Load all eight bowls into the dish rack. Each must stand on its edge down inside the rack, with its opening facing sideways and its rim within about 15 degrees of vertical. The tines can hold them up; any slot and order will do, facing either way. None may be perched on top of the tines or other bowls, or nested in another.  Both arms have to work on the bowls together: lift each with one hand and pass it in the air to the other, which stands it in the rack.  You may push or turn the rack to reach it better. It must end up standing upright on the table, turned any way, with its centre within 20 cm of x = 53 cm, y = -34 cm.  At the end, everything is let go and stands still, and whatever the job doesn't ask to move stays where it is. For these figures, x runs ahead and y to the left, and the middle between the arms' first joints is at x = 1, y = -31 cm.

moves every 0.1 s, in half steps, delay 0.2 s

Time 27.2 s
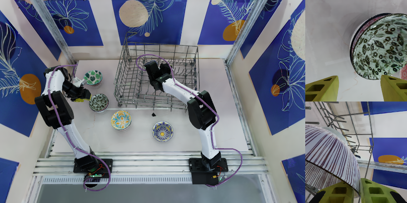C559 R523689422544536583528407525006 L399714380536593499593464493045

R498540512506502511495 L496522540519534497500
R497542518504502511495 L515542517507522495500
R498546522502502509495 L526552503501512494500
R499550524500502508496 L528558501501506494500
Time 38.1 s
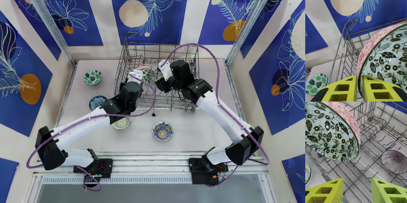C559 R506661379448557564576496565030 L473659381498523597595530495004

hold
hold
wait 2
L502504500
L502506500
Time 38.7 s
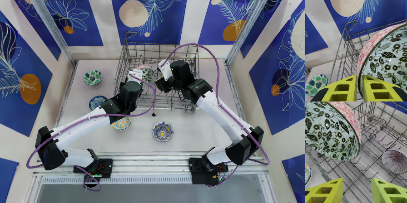C559 R506661379448557564576496565030 L473658381498523597595530495004

L502506500
R485504524498502498510 L502506500
R469506547495506495510 L502506500
R455506563497506495506 L502508500
R452512570497506495500 L502508500
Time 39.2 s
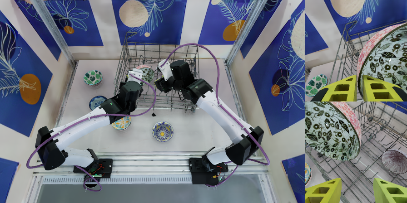C559 R506661379448557564576496565037 L473657381498523597595529495004

R464516548497504495500 L502506500
R473506536 L502506500
R483500523 L502506500
R489498516 L502504500
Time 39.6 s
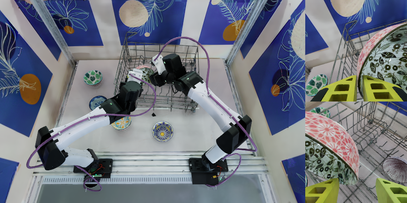C559 R499662387449559563576497565040 L473658381498523597595530495004

R491506513 L502504500
R491510513
R491510513
R491510513
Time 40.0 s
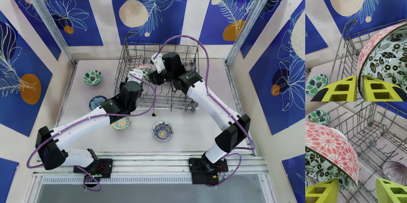C559 R499661388449558563576497565040 L473658381498523597595530495004

R492510509
R495508503
R498504500
hold
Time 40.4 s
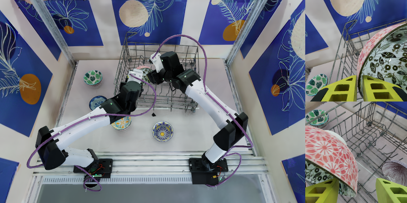C559 R498662390450559564577496564040 L473658381498523597595530495004

hold
hold
hold
R500500500500500502460
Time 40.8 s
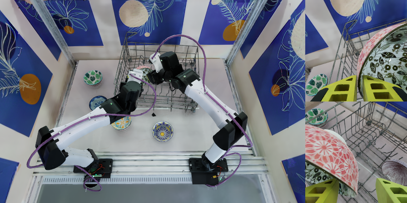C559 R498662390451559564577496563040 L473658381498523597595530495004

R500500500500500502460
R500500500500500500483
R500492502 L496502501
R500494502 L496502501
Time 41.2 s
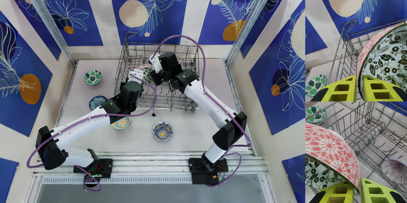C559 R498663390452560564578495563005 L474658381499523597595530494004

R500494502 L496502501
R500494502 L496502501
R500494500 L498502500
R498494500
R496494499
R496494499
R496494499
R498494500
R496494499
R496494499
R498494500
R498494500
R496494499
R496494499
R498494500 L498502500500500500540
R498494500 L498502500500500500540
R500494502 L498502500500500500529
R505494505
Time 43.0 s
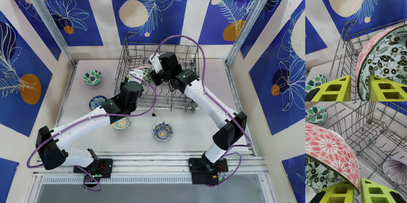C559 R497663389450560562576497565005 L474658381499523597595529494042

R507494507
R507494507
R507494505
R505496505
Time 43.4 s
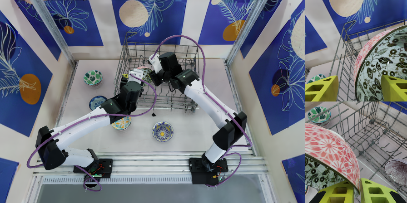C559 R497663389450560562576497565005 L474658381499523597595529494046

R492500521512486492496 L492506468497498507500
R477506536519466485496 L484508436491496513500
R480512541526452479496 L469512427484502521500
R485522536532444473496 L455516435478508528500
R487524524536438472496 L429528466469506533500
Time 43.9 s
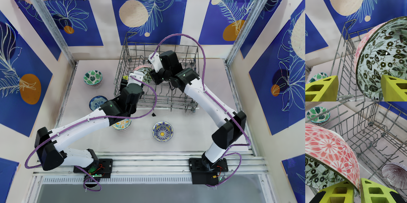C559 R496662393448559562571489570005 L474657374500525597594532492046

R482518519540436473496 L415542486460504537500
R471520523544436474496 L408560503448506539500
R467526526546436474496 L409564507440508537500
R459526533549438477496 L409576509431510530500
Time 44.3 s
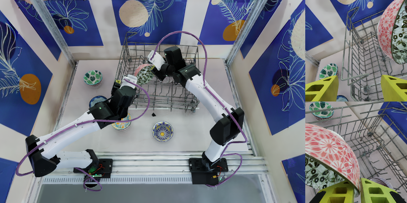C559 R497662398442555560553470579005 L463659372495535593591541490046

R456520540551440479496 L411592509425510522500
R450512548556444482496 L418616515416510513500
R446504551560444483496 L424630514410508503500
R442496556564448486496 L431632511410506489500
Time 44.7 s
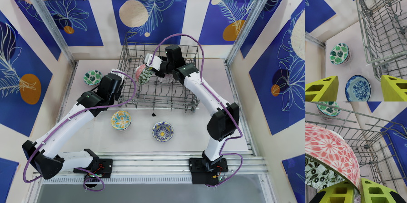C559 R494664404433550555528448581005 L445667377485558580586547482046

R440490558567450488496 L435628508415504476500
R437494561569452489496 L439624501421500465500
R435500563569456489496 L443622497425498455500
R431510564571458491496 L449618492431494446500
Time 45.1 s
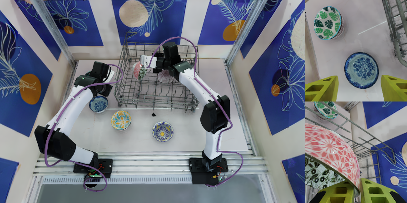C559 R486665414425540553507425566005 L428686383483585550589535472046

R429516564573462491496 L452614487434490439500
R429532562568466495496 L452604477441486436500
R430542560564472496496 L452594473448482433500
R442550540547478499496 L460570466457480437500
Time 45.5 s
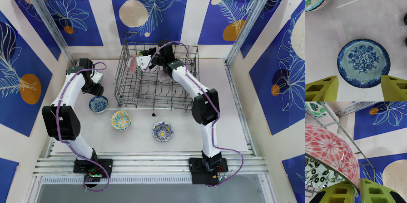C559 R477666425418526551495408539005 L413705386498598520597506477046

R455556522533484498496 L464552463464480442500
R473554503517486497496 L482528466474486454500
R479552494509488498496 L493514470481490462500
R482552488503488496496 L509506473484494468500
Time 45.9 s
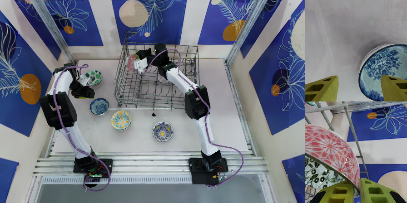C559 R471675434415518550492402520005 L399718385519598505598481493046

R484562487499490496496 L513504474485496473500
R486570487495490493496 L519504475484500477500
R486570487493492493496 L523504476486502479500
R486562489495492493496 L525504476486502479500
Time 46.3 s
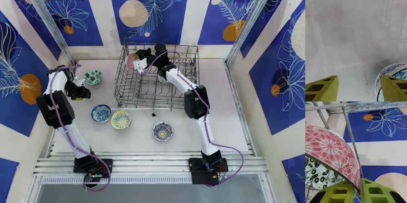C559 R470674434414514550493401515005 L395718384525597505597475498046

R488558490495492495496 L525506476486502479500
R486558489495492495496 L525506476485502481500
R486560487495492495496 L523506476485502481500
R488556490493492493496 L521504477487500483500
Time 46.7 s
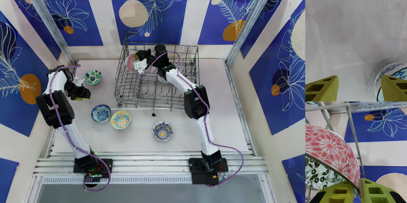C559 R470675434414514550493401515005 L396718384526596504596474498046

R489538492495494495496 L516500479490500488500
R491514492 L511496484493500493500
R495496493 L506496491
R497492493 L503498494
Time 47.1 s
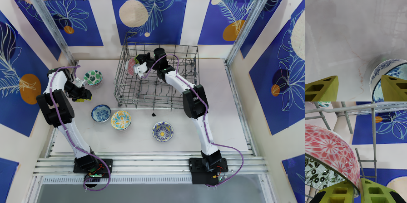C559 R469683433413518547490402517005 L398719382533594499594467499046

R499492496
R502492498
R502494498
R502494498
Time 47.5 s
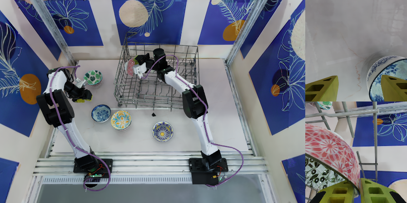C559 R468684433413518546489402518005 L399719381534594498594466500046

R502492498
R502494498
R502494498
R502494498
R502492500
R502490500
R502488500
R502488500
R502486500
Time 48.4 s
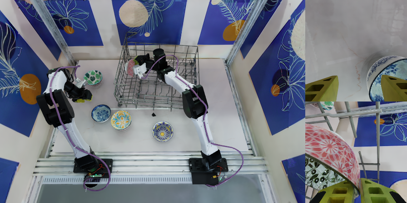C559 R468684433413519546489402518005 L399719381534594498594466500046

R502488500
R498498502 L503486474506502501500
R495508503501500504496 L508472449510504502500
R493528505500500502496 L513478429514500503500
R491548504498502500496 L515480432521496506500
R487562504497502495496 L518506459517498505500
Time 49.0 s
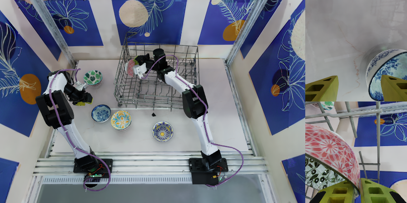C559 R468684433413519546489402518005 L400720375535593496594465501046

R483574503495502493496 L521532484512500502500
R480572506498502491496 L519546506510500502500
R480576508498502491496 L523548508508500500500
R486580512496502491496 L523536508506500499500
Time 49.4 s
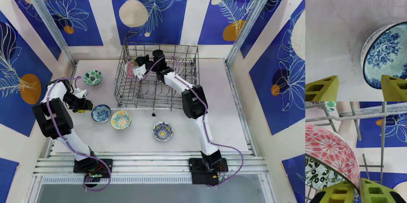C559 R467686431413519545488402519005 L403722364534594499594466501046

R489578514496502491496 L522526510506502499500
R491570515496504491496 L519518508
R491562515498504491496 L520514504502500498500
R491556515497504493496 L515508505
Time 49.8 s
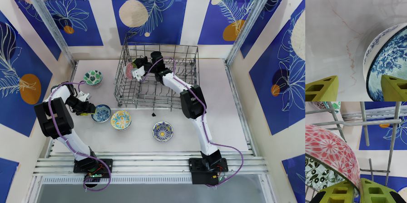C559 R465689431413521544486403519005 L405728363534594499594466500046

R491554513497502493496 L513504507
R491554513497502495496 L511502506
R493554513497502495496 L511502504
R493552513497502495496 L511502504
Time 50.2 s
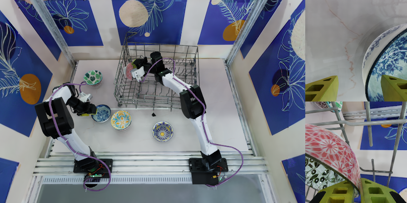C559 R465690431413522545485403519005 L406729363534594499594466500046

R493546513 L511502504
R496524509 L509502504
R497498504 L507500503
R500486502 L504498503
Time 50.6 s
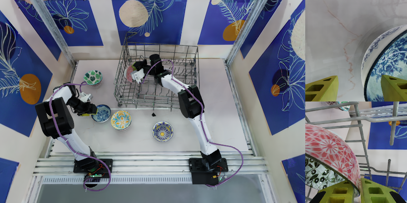C559 R464698432414525545483404521005 L406730364534594499594466500046

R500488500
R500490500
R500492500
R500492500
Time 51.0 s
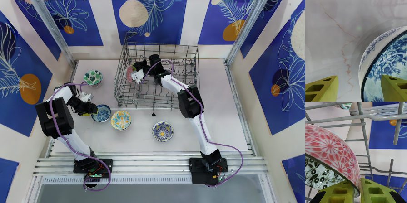C559 R464698433414525545483404521005 L407730364535594500594465500046

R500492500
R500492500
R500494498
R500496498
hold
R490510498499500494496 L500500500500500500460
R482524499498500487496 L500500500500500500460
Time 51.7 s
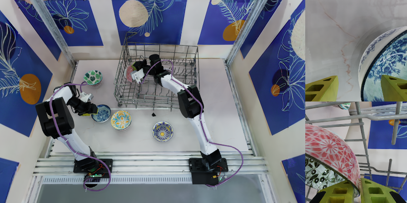C559 R464697433414525545483404520005 L407730364535594500594465500046

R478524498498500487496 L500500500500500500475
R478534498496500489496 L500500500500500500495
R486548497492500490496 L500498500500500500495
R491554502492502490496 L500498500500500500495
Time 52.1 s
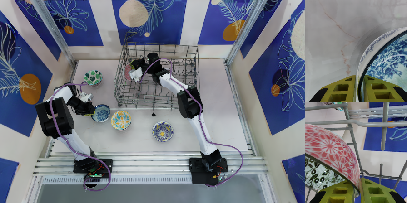C559 R461693432414524546482403517005 L407730364535594500594465500005

R492552500491500492496
R492544499493500493496
R493538497493500495496
R494534497493500495496
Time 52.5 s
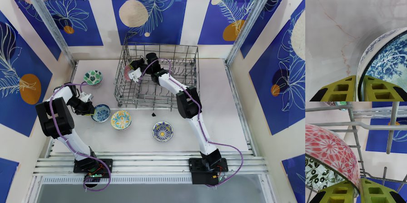C559 R460696433415526546480404517005 L407730364535594500594465500005

R494532497493500495496
R494532497495500495496
R494532497494500497496
R495528495
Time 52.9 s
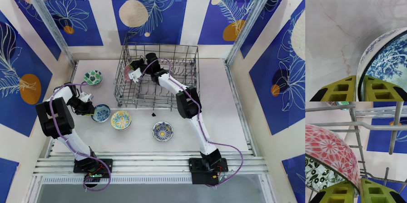C559 R460696433415527546479404518005 L407730364535594500594465500005

R497518495
R499508496
R499506496
R499506496
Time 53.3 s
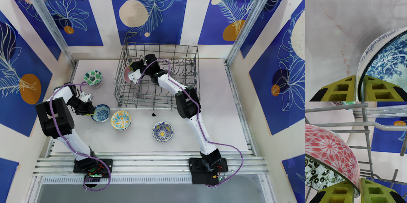C559 R460699433416529546478404519005 L407730364535594500594465500005

R499506496
R499506496
R499506496
R499506496
R499506496
R499506496
R499506496
R499506496
R499506496
R500500498500500500526 L505476485493500497495
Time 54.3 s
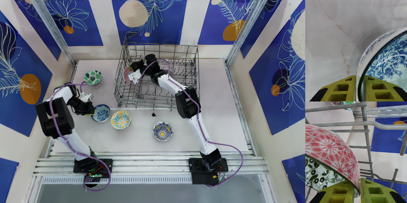C559 R460699433416528546478404519005 L407730364535594500594465500005

R500494500500500500526 L510452471487500495495
R502494502500500498518 L508420469486502499495
R511492508 L504398470489502504496
R531484510 L504372478501508518496
R547476509502500500500 L506360481509514528496
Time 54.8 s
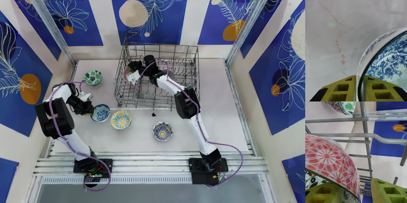C559 R458699431415528544478404518030 L408724362536593496593464502005

R560474507498502498500 L515354485521520541496
R566456506496502497500 L519354485529522548495
R571434511494506497500 L522366490537522552496
R569424513491508496500 L519374497543522553496
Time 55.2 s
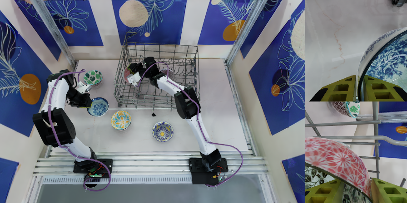C559 R459702429414529542478405520030 L412699362520598505597481487005

R570406505477518502500 L515386509549516552496
R572390495464526505500 L512390523555514551495
R571376481453536511500 L513388537564508547496
R575376471446542514500 L515382552573504542495
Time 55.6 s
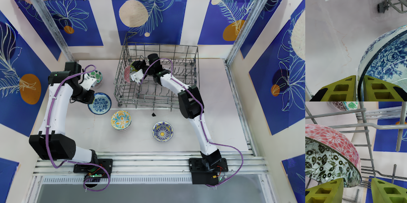C559 R464697430416532543478406526030 L419682360503597522596503471005

R577394462440548515500 L521374569585500534495
R578422456436550514500 L529364583595498526496
R573450447433552512500 L538366587595494516495
R568464440431552511500 L547374586592492507496
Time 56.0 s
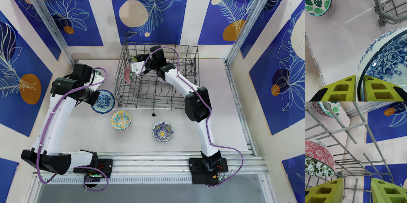C559 R470679425420534549492413548030 L427670360492588546589528463005

R570468434433554512500 L549388583586488500496
R576466431437556512500 L552394579583486493495
R585464429441558513500 L553396575578484486496
R587464427442560515500 L554394569577482482496
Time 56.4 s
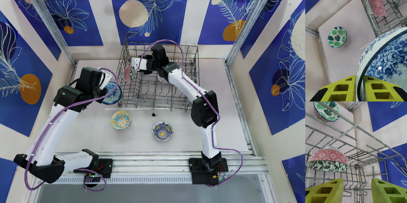C559 R476673415427544553511432572030 L437659366492570571584543467005

R591468426444562516500 L553398563574480475495
R594474422444562514500 L552404557572478473496
R599480419446564514500 L551412550567478468496
R603484418448566515500 L550416546566478466496
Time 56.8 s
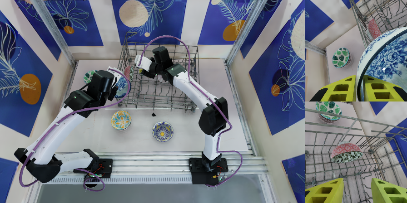C559 R483668404436552556535454582030 L448655371496554584583549473005

R604486414453564513500 L549424544562478463496
R604484414457562512500 L549434542558476462496
R598486423466554510500 L550444538552476461496
R592488432472548507500 L551452534550476461496
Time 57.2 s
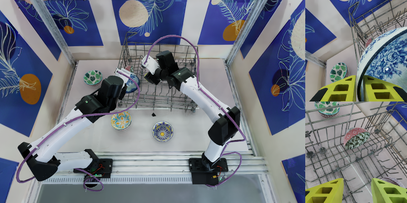C559 R492666391445560558559478578030 L458653373499539592586548481005

R579492448479538502500 L545462529546478460496
R567494458484530499500 L542470526542478461496
R555496470491522496500 L534476525537480464496
R550498475493516495500 L532484522533482466496
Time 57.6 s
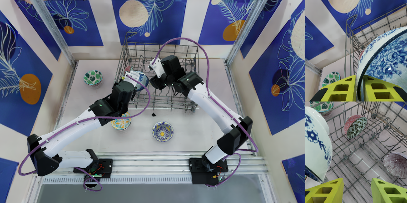C559 R500663382452564560573492568030 L468656375500528596589544487005

R542496482495512495500 L526486525528486471496
R537492487497510495500 L521486526523488474496
R535490488499508496500 L506474532523486474496
R535490488499508494500 L496466532523484476496
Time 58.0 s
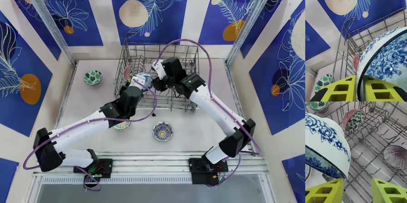C559 R502664380454566560576495564030 L474662377499524597590543490005

R535490488499508494500 L491460527523486476496
R537490489499508494500 L492460523521486477496
R532490492501506494500 L490460520521486477496
R525492497501504496500 L490462520520486479496
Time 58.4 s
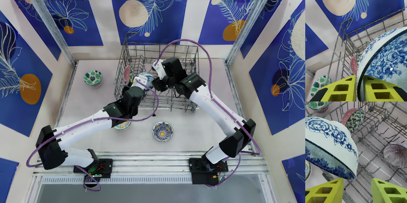C559 R504663379455567560577495563030 L476663379499523597590542491005

R516498503 L490462520520486479496
R507504503 L490462520520486479496
R505502505 L491464517518488481496
R501500506 L491464513518490481496
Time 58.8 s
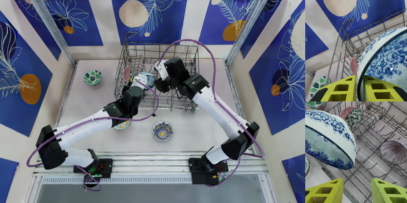C559 R506662377457567560578494563030 L475663379499522597591541492005

R499500506 L497466507516494483496
R497500504 L501470506513496484496
R497500504 L504476503509498487496
R497500504 L504482503506500491496
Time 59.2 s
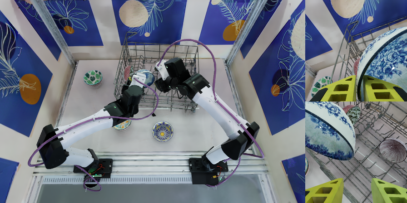C559 R507662377458567561578494562030 L474660381495517598593537498005

R497500504 L504490501503502494496
R497500504 L504492501
R495500503 L504496501
R495500503
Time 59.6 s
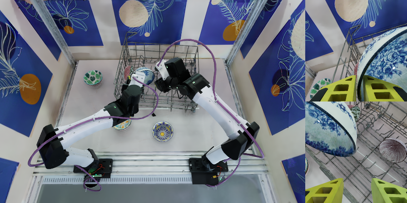C559 R507662378458567561578493562030 L474658381495515599594534500005

R496500501
R496500501
R496500501
R496500501
R496500501
R477504522500502500510
R459510543500502500510
R453508556500502500506
